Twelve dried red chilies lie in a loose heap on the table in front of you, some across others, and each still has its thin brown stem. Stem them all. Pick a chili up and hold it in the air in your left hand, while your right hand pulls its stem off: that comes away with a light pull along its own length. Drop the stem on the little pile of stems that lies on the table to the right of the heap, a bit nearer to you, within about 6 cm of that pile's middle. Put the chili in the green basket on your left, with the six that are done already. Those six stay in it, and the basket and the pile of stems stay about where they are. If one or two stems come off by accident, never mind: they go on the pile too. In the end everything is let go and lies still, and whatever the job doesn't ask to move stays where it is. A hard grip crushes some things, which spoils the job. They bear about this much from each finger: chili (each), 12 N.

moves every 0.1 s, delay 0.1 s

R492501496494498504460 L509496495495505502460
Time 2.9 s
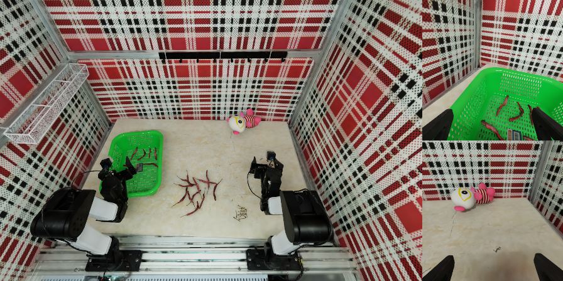C550 R562690382511519597599499489087 L393684375465504593593489535087

R484501492489496508460 L518492491491509505460
R474501487481493513460 L535493482484517509460
R464502484475490518479 L548505476476523513472
R459511480468488520487 L557525471466527516481
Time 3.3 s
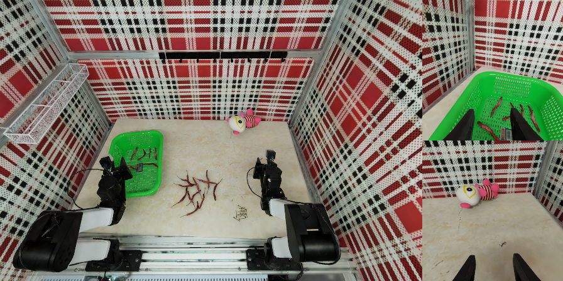C550 R558687380506527596600505493034 L399676372473504596596493527032

R457522475463488521500 L560540468460528519495
R457529470459487522500 L560543467457529521500
R456528467459487522500 L558541464458529522500
R456521465460488522500 L555537461460529522500
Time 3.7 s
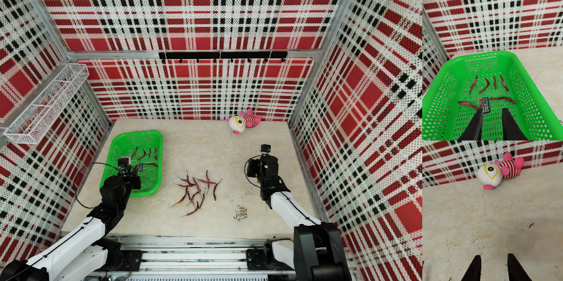C550 R546687376486551585597524501027 L419680364499530595599512497020

R454516465462487523500 L553534458462529521500
R454515464462487523500 L551530457463528521500
R454515463461487523500 L550526457464528521500
R453511463462487522500 L549523457466528520500
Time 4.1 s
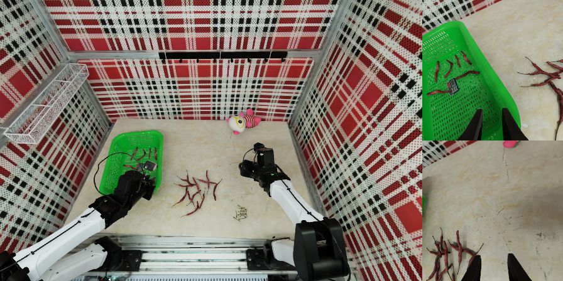C550 R533689369464570562590544502027 L439687353518563576588523460020

R453506464463487523500 L548520456467528519500
R457503466467488521500 L547520456468528518500
R461501468469489520500 L547520456468528518500
R467499472475491516500 L544524458469528517500
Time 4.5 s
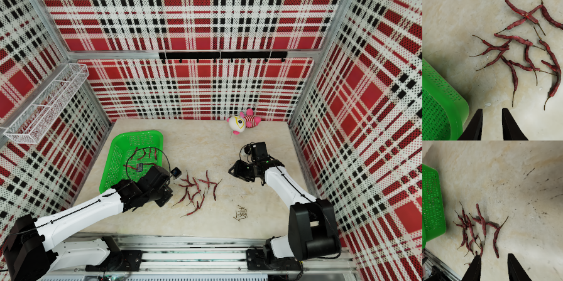C550 R521692363443576533579561495027 L457693342522586545567520429020

R473497476479492514500 L541526459469527517500
R482496482486495510500 L532526463476520512500
R489495488490496506500 L526524468483514508500
R493496491494498504500 L516517474490508504500
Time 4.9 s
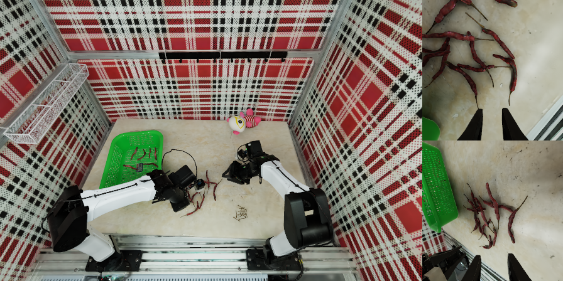C550 R515692358433573516572569488027 L472702333515598516545507411020

R494496493495498502500 L514511483495504502500
R495497494496498502500 L510504491
R495498494496498502500 L507500496
R496498496497499501500 L505498499
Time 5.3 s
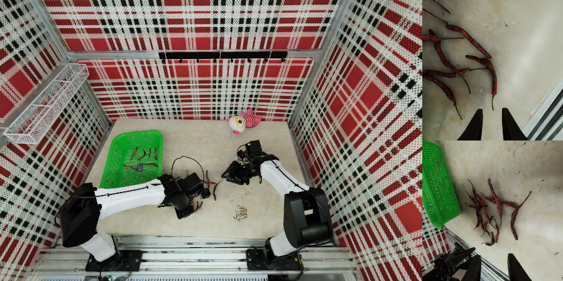C550 R514692357432572514571570487027 L475707327512599509539504408020

R498499497 L503498499
R499499498 L503498499
L502498499
L501499499
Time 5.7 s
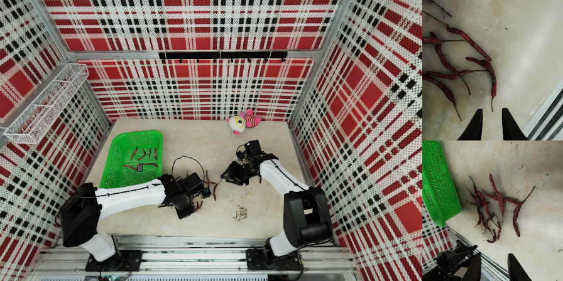C550 R513691356431572512570570486027 L476707327513599510540504408020

L500500498
L499500498
L498501498
hold
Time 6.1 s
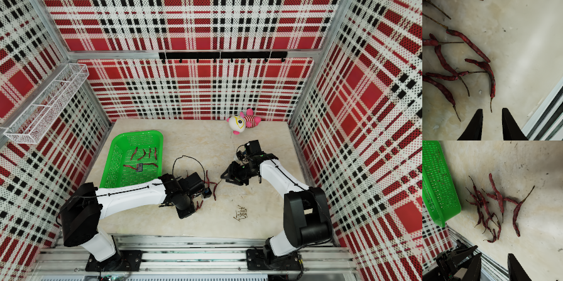C550 R513691356431572511570570486027 L476706327513599509540503408020

hold
hold
L502507501498499502500
L504513502497498503500
L506521503496499505500
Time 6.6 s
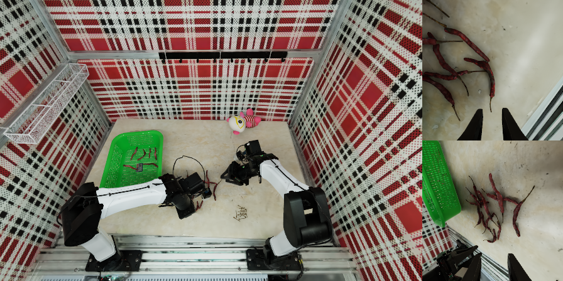C550 R513691356431572511570570486027 L476707327512599508540502408020

L505524503496499506500
L505524503496499506500
L504522503496500505500
L503517502497500504500
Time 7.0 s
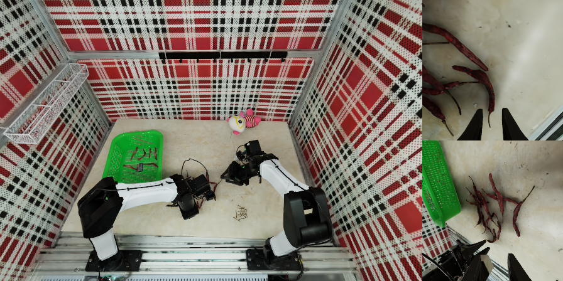C550 R513691356431572511570570486027 L477716327503600502541500409020

L502512501
L502505502
L502502502
L502501502
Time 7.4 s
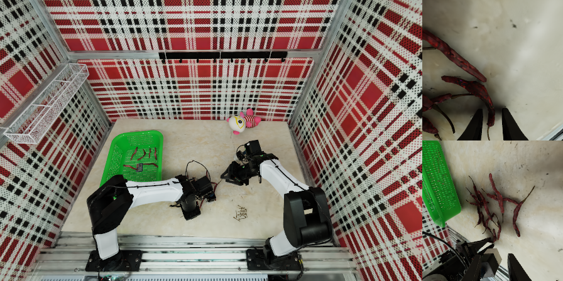C550 R513691356431572511570570486027 L478719327501600500541500409020

L501501502
L501501502
L501501502
hold
L500501501500500500486
L500501500500500500486
L500501500500500501494
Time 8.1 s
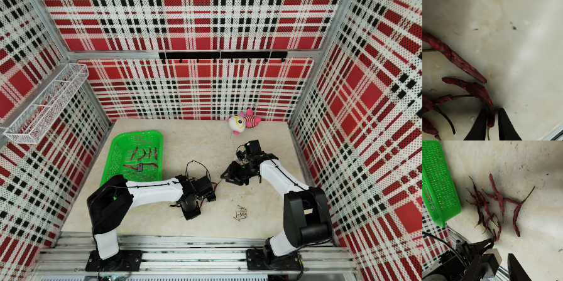C550 R513691356431572512570570486027 L478719328502600500541500409009

hold
hold
hold
L500500501500500500507
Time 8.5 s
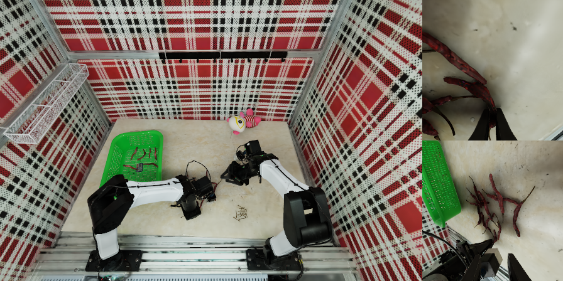C550 R513691356431572512570570486027 L478719328501600500541500409006

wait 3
L500491500
L500483500
L500466502500499499500
L497453504499498499500
L496445512493488492500
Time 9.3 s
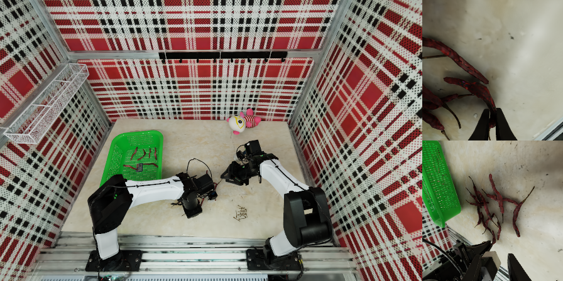C550 R513691356431572512570570486027 L480714329502600501541500409006

L494442521487478485500
R491498501501500502500 L492451532482471480500
R482497501503500504500 L493462537480468478500
R468494501505500507500 L499471537479469476500
